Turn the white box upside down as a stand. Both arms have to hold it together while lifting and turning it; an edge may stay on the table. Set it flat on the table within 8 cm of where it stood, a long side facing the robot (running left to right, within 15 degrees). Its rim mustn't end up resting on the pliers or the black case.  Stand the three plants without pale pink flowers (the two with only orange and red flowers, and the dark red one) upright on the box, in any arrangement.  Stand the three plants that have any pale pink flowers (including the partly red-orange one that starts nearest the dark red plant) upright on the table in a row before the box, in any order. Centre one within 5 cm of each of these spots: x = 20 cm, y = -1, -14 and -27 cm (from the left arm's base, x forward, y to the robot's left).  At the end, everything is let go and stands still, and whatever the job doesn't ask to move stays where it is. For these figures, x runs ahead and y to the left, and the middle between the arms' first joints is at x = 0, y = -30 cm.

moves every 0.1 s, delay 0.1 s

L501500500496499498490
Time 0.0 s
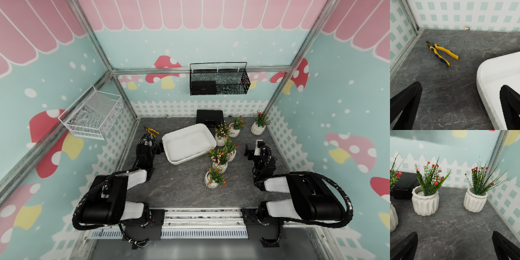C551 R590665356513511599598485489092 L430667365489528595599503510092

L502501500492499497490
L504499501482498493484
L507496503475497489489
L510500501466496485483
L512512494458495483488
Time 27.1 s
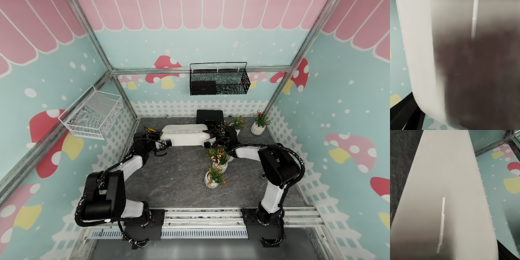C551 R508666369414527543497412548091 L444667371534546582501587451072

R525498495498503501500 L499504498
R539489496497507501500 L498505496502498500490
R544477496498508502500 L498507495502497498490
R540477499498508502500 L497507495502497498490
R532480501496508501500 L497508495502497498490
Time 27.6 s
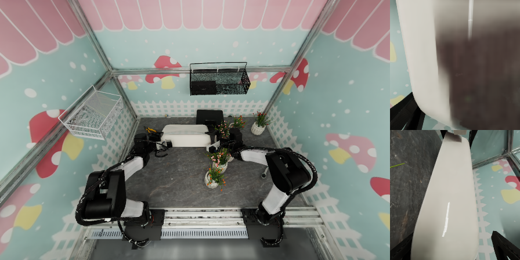C551 R515661362412525540495411546091 L444668370535544583501588453072

R527483505495508501500 L497507496503498500490
R524481508496509501500 L496507496503498501490
R523480510497509501500 L496506496503498502490
R521482511498509501500 L496506496503498501490
R519489512496509501500 L496506496502497500490
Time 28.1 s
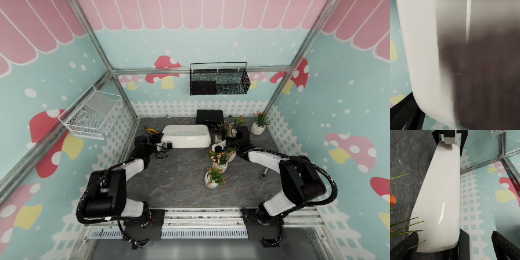C551 R520654359411525539494411545091 L444669369535541584500590456072

R517491513495509501500 L496506496501497500490
R516493514495509501500 L495505497500497500490
R515493516496509501500 L495507496501497500490
R514494517497510502500 L496509494503497499490
R513495517497510502500 L496511493504497499490
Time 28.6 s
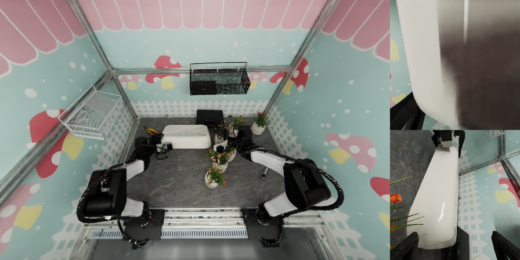C551 R521653358411526538494412547091 L444670369535539585499591459072

R513495517497510502500 L496509494502497499490
R513495517497510502500 L495506496501497499490
R511495516498509501500 L495505496499497499490
R508495513498507501500 L495505496499497499490
R504496508499505501500 L496505496499497499490
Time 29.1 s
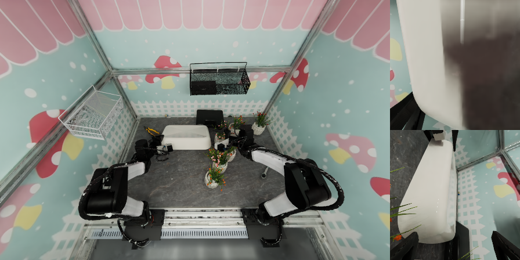C551 R524652361414526543497413549091 L445671368535536586499592462072

R502499504 L496505496499497499490
L496504497499497499490
L497504498498497499490
L497503498498498499490
L498503499
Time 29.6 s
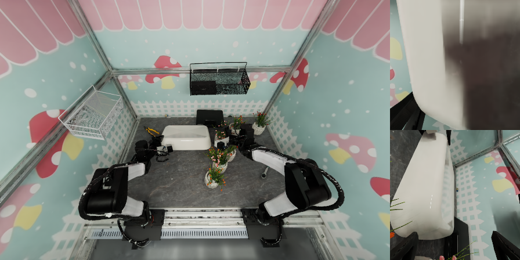C551 R525651362415527545500413550091 L444672367535535587500593462072

L498503499
L499502499
R499501499 L499502498
R499502498 L499502498
R500502498 L499502499
R500502499 L499502499
R500502499 L499502499
R500502498 L499502499
R499502498 L499502499
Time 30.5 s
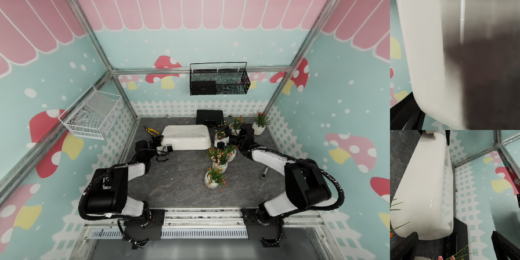C551 R525651362415526546500413549091 L444672367535536587501592462072

R500502498 L500502499
R500502499 L500502499
L500502499
L500502499
L500502499
L500497500502501501521
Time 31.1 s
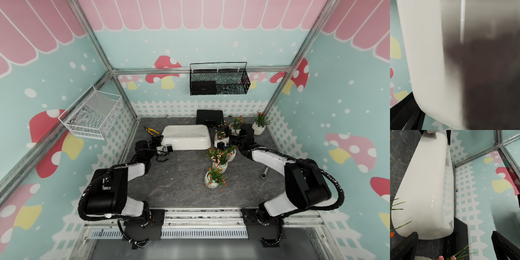C551 R525651362415526545499413549091 L444672367534536587501592462072

L501492502504501502521
L500500495504501503518
L500503490506502504500
L500506487508503504500
L499502489511504505500
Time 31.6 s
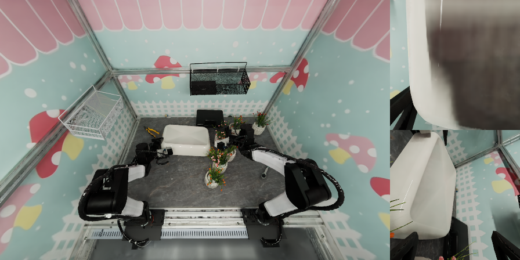C551 R525651362415526545499413549091 L443680362532542585500590456091

L499498492512504505500
L500497493511505505500
L501495493508505505500
L501493494507505504500
L500490493504505503500
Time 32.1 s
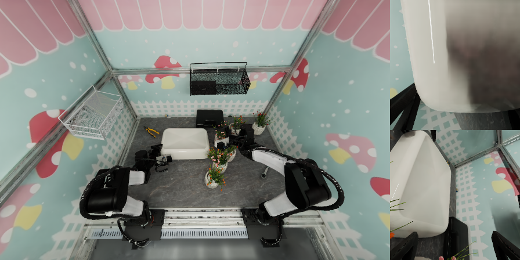C551 R525651362415526545499413549091 L441686355530544585496589455091

L500487493502505502500
L502485496503505502500
L502488497500503500500
L501491497497501498500
L499490498495500496500
